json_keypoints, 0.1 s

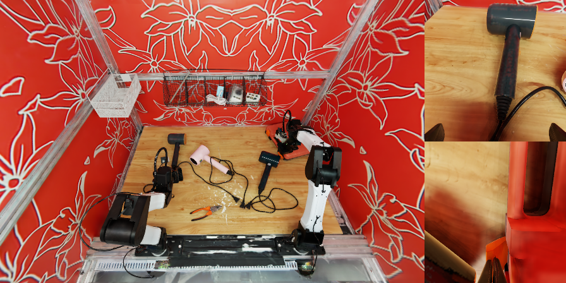R 474 -341 53, 22 7 -97, 27 -96 -1, 0. L 349 303 73, 86 12 -49, 14 -99 0, 96. Camera -137 68 877, 65 0 -76, -1 -100 -1
{"right": {"points": [447.6, -349.3, 169.8, 470.9, -330.9, 53.2, 476.4, -350.1, 52.9]}, "left": {"points": [245.3, 287.9, 132.2, 356.9, 245.0, 73.1, 340.6, 360.1, 73.2]}}

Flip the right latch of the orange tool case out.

{"right": {"points": [445.6, -339.5, 159.8, 468.9, -321.2, 43.1, 474.3, -340.5, 42.9]}, "left": {"points": [245.3, 287.9, 132.2, 356.9, 245.1, 73.2, 340.6, 360.1, 73.3]}}
